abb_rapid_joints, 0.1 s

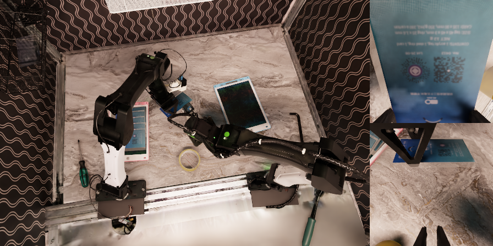R joints 64 85 57 -29 20 23, 218 -4 127, 53 30 -79, 54 -84 5, 12. L joints -25 124 103 -80 22 32, 317 93 80, -33 -25 -91, -75 -52 41, 75. Camera -25 36 918, 31 -1 -95, -7 -100 -2
T_ROB_R: MoveAbsJ [63.6,85.1,57.1,-29.1,19.9,23.5], vmax, fine, tool0;
T_ROB_R: g_MoveTo 12.4;
T_ROB_L: MoveAbsJ [-24.5,124.4,103.3,-79.9,21.9,32.4], vmax, fine, tool0;
T_ROB_L: g_MoveTo 75.1;

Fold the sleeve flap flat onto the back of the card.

T_ROB_R: MoveAbsJ [57.8,85.1,54.9,-18.6,15.8,16.0], vmax, fine, tool0;
T_ROB_R: g_MoveTo 8.6;
T_ROB_L: g_MoveTo 61.8;
